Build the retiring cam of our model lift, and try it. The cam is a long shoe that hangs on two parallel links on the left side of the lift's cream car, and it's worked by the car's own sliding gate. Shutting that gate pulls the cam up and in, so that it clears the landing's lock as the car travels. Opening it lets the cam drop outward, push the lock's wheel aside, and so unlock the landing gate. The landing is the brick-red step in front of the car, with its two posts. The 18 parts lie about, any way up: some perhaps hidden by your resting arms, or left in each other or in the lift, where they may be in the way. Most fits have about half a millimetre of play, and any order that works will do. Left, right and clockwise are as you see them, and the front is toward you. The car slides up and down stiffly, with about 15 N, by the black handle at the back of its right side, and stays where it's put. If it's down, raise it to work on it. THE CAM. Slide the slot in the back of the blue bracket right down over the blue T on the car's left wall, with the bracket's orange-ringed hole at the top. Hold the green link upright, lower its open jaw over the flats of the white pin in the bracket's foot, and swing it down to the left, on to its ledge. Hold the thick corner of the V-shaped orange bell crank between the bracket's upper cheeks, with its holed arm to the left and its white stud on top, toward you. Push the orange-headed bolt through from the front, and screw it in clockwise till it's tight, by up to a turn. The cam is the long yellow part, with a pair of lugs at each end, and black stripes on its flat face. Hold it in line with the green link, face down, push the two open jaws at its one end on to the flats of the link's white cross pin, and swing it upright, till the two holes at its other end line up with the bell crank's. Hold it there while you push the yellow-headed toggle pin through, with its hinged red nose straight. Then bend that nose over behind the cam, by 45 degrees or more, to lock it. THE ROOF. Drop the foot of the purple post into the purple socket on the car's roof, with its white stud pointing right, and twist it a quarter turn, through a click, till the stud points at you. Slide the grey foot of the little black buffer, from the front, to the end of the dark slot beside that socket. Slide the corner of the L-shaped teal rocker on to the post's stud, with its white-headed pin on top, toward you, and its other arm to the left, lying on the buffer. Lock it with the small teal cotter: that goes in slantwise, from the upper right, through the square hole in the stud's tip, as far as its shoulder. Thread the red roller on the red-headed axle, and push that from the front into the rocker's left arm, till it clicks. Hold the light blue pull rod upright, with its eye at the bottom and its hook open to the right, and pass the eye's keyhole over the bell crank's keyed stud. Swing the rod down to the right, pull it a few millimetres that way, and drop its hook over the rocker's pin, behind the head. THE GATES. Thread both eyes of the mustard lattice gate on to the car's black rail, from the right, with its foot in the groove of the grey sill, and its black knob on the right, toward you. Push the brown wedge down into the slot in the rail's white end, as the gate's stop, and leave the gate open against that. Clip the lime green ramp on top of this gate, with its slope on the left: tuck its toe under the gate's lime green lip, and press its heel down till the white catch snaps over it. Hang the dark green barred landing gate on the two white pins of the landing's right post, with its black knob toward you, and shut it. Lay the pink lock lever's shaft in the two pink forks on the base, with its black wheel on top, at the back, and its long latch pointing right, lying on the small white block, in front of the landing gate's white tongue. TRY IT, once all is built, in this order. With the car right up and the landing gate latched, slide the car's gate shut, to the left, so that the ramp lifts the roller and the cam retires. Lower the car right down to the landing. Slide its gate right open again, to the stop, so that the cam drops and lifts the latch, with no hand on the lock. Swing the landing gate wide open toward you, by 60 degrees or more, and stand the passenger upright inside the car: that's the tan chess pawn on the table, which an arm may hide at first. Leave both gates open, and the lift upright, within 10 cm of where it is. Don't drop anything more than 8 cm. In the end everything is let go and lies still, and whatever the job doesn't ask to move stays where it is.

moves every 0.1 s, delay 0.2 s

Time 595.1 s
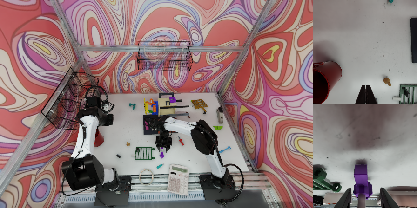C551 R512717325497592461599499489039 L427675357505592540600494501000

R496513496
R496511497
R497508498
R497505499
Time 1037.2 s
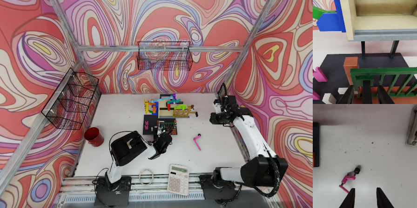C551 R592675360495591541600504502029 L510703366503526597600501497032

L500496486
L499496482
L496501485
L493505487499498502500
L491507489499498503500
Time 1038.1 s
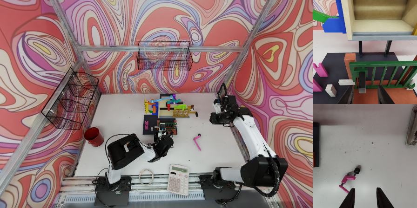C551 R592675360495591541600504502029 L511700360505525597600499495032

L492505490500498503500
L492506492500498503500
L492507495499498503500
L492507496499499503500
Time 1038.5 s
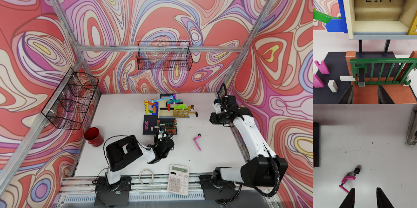C551 R592675360495591541600504502029 L511699357505525597600499496032

L493506497
L493506497
L495504498
L497502499
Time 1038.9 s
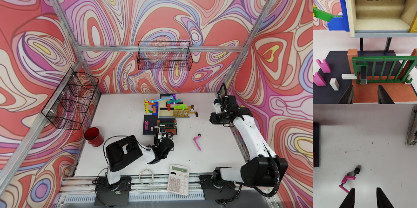C551 R592675360495591541600504502029 L510700357504525597600500496032

hold
hold
hold
hold
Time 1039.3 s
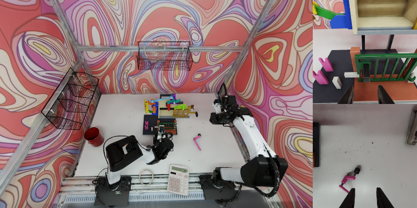C551 R592675360495591541600504502029 L509700357503526597600501497032

R497508497501507503506 L506506494
R494516493502513506506 L512512488
R491524490503520509500 L513514485
R488523489505523511500 L510516488499499500500
R487520493508526512500 L495506497497499498500
R488520495509528512500 L483496502496500497500
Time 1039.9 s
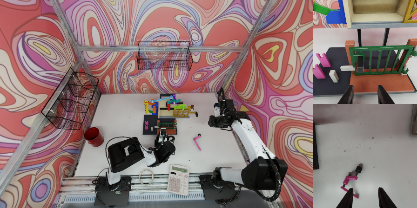C551 R590683356495591541599510488034 L512703352505526597600502495032

R489520496508528512500 L472490503494502496500
R489520496508529512500 L467486504493503496500
R491518497508528512500 L466489502491505496500
R492517497508527511500 L466495499489507497500
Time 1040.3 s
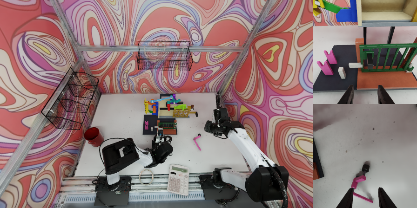C551 R585692352497589545592521465034 L504699352504528596600498496032

R495512499508523509500 L471502497489507498500
R495511500507521509500 L471503498486507499500
R496511499507520508500 L471503498483508500500
R495513498506520508500 L465502498481508500500
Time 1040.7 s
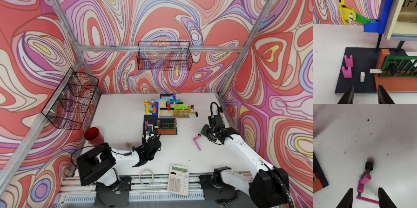C551 R582698350499587549580530448034 L492694352508534594600492494032

R497509498505516506500 L478507495484507501500
R498508499505515505500 L481508494482508504500
R498508499506516505500 L481505495478508505500
R497511496505516506500 L474491500478505504500
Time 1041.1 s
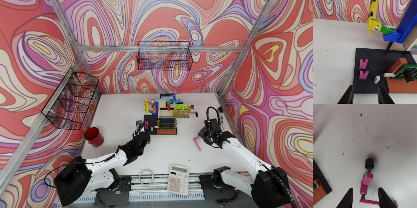C551 R581702349502586551569536438034 L481690353511544589599488494032

R497512495505516506500 L474476499481505501500
R499510497505516506500 L476478494480507501500
R498509497505515505500 L474484489478507502500
R500506499505512504500 L484493488482507501500
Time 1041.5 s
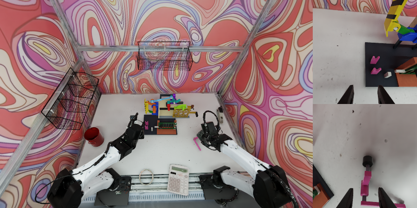C551 R578707347503585552559541430034 L469683355509558581599488498032

R502503500504508502500 L483494486483508500500
R504501500503506500500 L478493484484508499500
R503500500502504499500 L470485486484507499500
R503501499501503499500 L482484490490507498500
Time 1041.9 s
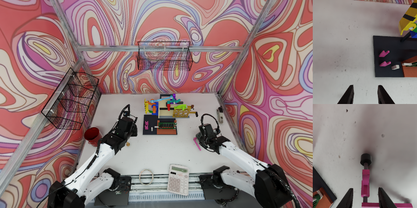C551 R578708347505584554551545427034 L459680352508571570599489500032

R503501499 L483490494489509499500
R503501499 L479497497487509500500
R502501499 L468495503486507501500
L480494504491507500500
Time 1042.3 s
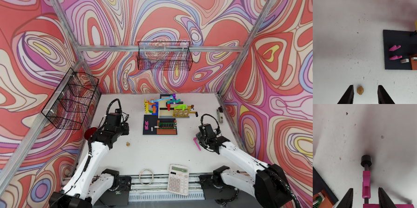C551 R578708347506583555550545426034 L450677350507577563599490501032

L485496507491508500500
L486497509490508500500
L482496513490505500500
L482495513491504500500
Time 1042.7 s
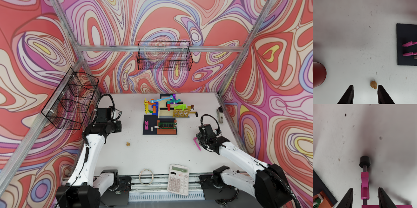C551 R579708347507583555550545426034 L439676352505585552600493502032

L489496508493504499500
L492496507495504498500
L493497505496504498500
L494497506497503498500
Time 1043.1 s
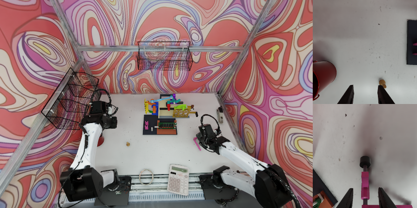C551 R579708347507583555550545426034 L432676355502589546600496503032

L495497507497503498500
L496497507498503497500
L495497508498503497500
L494497507498502497500
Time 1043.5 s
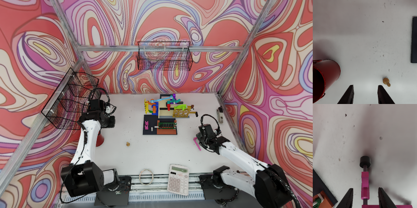C551 R579708347507583555550545426034 L429676356502591542600497503032

L497496507499502497500
L501496506500503497500
L503497505500503497500
L503496506500503497500
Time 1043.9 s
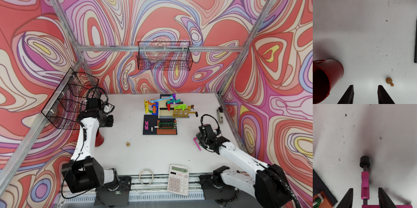C551 R579708347507583555550545426034 L427676356501592540600498503032

L503496506500502496500
L503496507501502496500
L502498505501502497500
L502499502
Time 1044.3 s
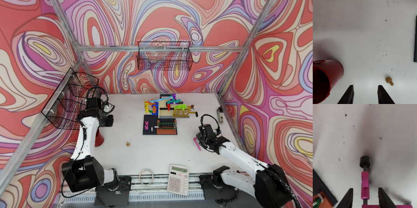C551 R579708347507583555550545426034 L427676357503592539600496502032

L502499502
hold
hold
hold
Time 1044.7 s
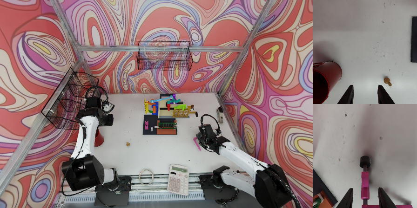C551 R579708347507583555550545426034 L428675357505592540600494500032

hold
R501507504
R501512508501500499500
R501514509
R501514510
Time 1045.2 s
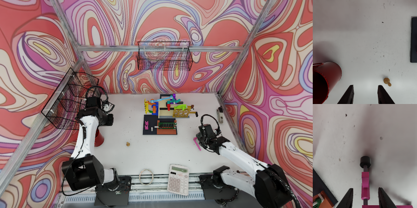C551 R578709347507583556550545426034 L428675358505592540600494500032

R501510511
R502509511502501500500
R502509509
R502509509
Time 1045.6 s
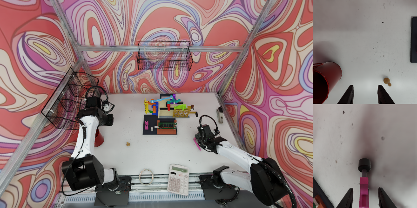C551 R578713349507583556551545426034 L428675358505592540600494500032

R502509509
R502509509
R502508506
R502505504
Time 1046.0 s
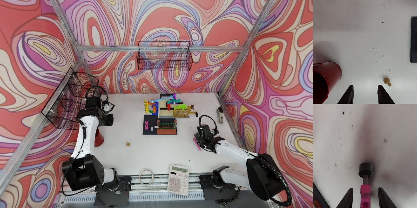C551 R578715351508582556550546427034 L428675358505592540600494500032

R502504503
R502504502
R502504501
R502504500
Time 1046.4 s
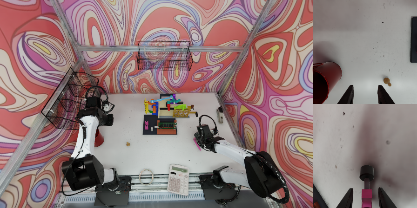C551 R578715352508582557550547427034 L428675358505592540600494500032

R501504500
R501503500
hold
hold
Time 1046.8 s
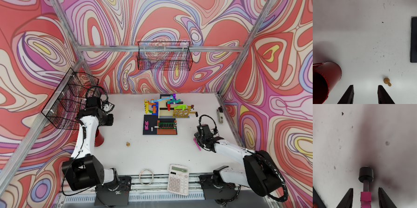C551 R579716352508582556550546426034 L428675358505592540600494500032

hold
hold
R500500500500500500466
R500500500500500500466
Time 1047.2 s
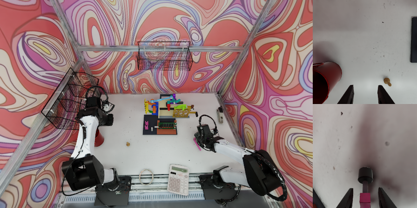C551 R579716352508582556550546427034 L428675357505592540600495500032

R500500500500500500486
R500500499500500499489
R500500499500500500489
R500500499500500500489
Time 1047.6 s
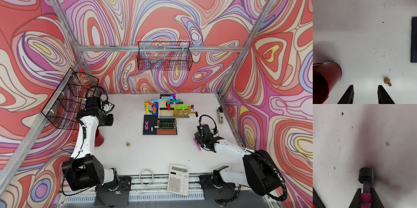C551 R579716352508582557550546427012 L427675357505592540600495500032

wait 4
R500488499
R500476499
R490466499503497499490
R478457502507493499490
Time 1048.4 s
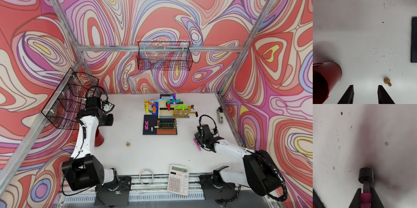C551 R579716351508583555551544426012 L427675357505592540600495500032

R463454501511487498490
R456454498512485496490
R455455499513484494490
R456455502514484493490
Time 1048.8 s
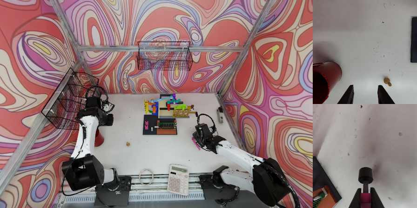C551 R571707350502580560559547435012 L427675357505592540600495500032

R460457505514484492490
R462459507513484491490
R473467508510489492490
R472472508509488490490
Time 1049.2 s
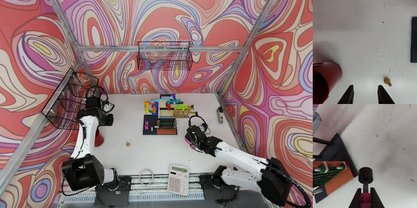C551 R554696348491573568576549457012 L427675357505592540600495500032

R468474506509487488490
R472476506509489490490
R468474506509488490490
R466473506510487490490
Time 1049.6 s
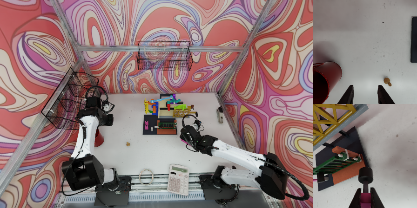C551 R544692348488571570586542472012 L427675357505592540600495500032

R468475506509489491490
R465476504509488491490
R463476503510488490490
R465477502509489491490
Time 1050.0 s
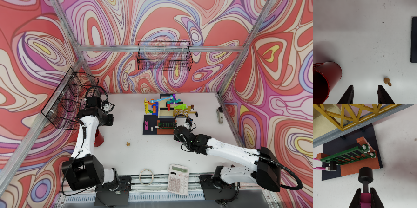C551 R535689348485568571593534486012 L427675357505592540600495500032

R462478500509489491490
R461479499510489490490
R461480499510489490490
R459481497510490490490
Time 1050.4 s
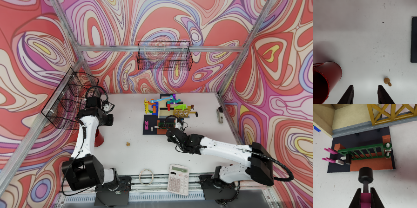C551 R523686346481566573597525502012 L427675357505592540600495500032

R459480497511491491490
R455480495511491491490
R467483498510494494490
R467484500511496495490
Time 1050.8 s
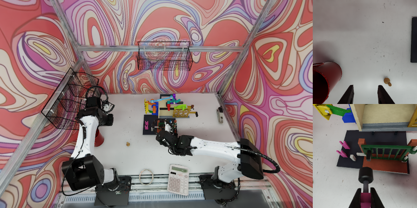C551 R510684343478564574598514517012 L427675357505592540600495500032

R465485502512497495490
R454484502514497495490
R462484502512498497490
R465487511514501499490
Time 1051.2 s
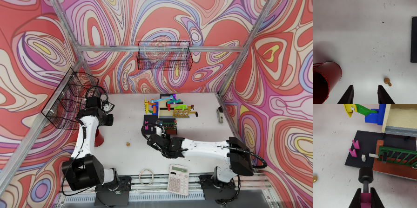C551 R501684342478561576597506523012 L427675357505592540600495500032

R466489521517505500490
R460491526519507501490
R464496532520510502490
R473497537520512504490
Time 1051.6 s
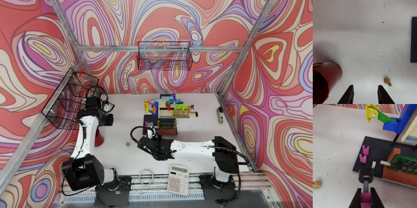C551 R489686345481552583597496524012 L427675357505592540600495500032

R480495539519513505490
R487494539518514506490
R493492539516514506490
R497492534514513506490
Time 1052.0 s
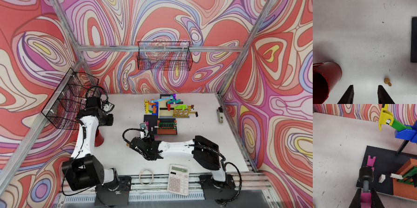C551 R482693354489540591598492516012 L427675357505592540600495500032

R497491527512511506490
R497489518510508505490
R496490515508506505490
R496491513507505505490
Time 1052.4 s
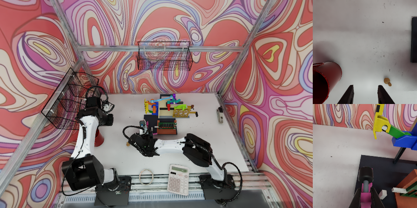C551 R482695362497532595599492506012 L427675357505592540600495500032

R497494514506505504490
R497497514505505504490
R497497513504504503490
R497496513504504504490
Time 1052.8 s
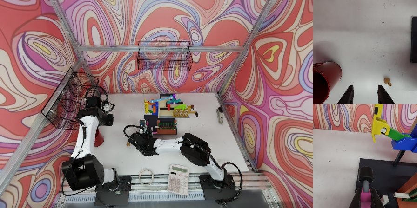C551 R482696364498529596600493504012 L427675357505592540600495500032

R497495512504503504490
R496494510504503504490
R495493508504503503490
R495493506503502503490
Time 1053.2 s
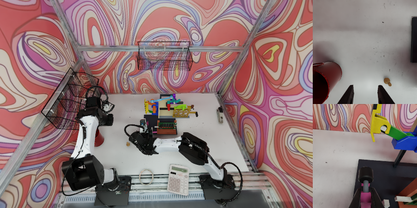C551 R482697366499529596600493503012 L427675357505592540600495500032

R495493505503502503490
R496492505503502503490
R496492505503502503490
R497493504503502503490
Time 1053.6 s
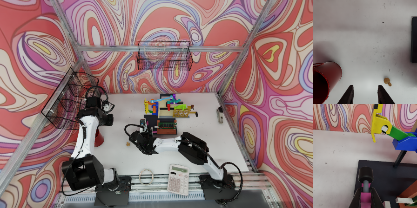C551 R482697367499528596600493503012 L427675357505592540600495500032

R499496503502502502490
R501499502
hold
hold
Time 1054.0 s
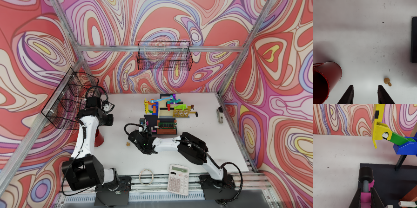C551 R481695368500526597600496501012 L427675358505592540600495500032

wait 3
R501501506
R502501512
R502501517
R501501518
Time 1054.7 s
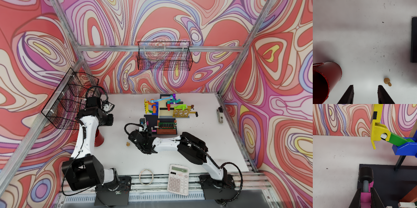C551 R482695369501525597600496500012 L427675357505592540600495500032

R498501513
R496501509499496501490
R494501507499496501490
R494502507499496501490
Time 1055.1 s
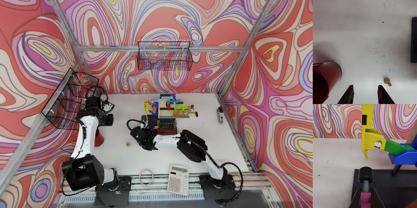C551 R484695375504525597600495497012 L427675357505592540600495500032

R495502507498496501490
R496504507498496500490
R496505507499496501490
R495504505499496501490
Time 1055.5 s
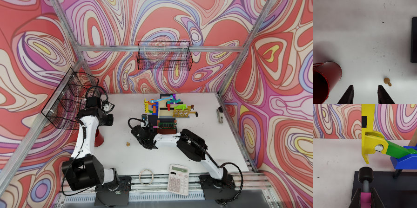C551 R484696377503525597600496498012 L427675358505592540600495500032

R494504502499496501490
R494503500499496500490
R494502499499497500490
R494503499499497500490
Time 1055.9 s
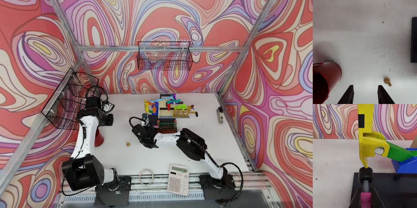C551 R484696378502525597600496499012 L427675358505592540600495500032

R495503499498497500490
R495502499499497500490
R496500499
R498500499
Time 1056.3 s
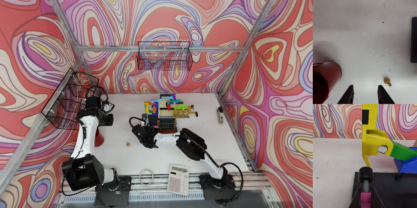C551 R483697378501525597600496500012 L427675358505592540600495500032

hold
hold
hold
hold
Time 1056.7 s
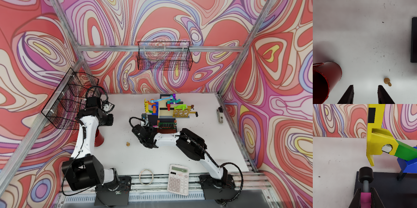C551 R483697378499526597600496502012 L427675358505592540600495500032

R501503500499500501490
R501505500498499501490
R501508500497498501490
R502510500497498501490
R503510500497499501490
R504509499
R504508499
